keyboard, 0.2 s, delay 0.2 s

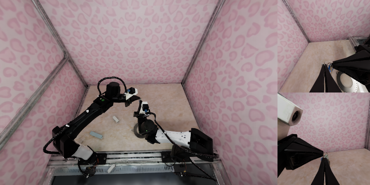R 6 567 378, -7 -17 98, 98 18 10, 2. L -12 559 408, 92 32 22, 16 20 -97, 2. Camera 888, -1 77 63, 100 1 0

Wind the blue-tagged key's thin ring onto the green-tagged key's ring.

R> w1 x2 L> w1 x2
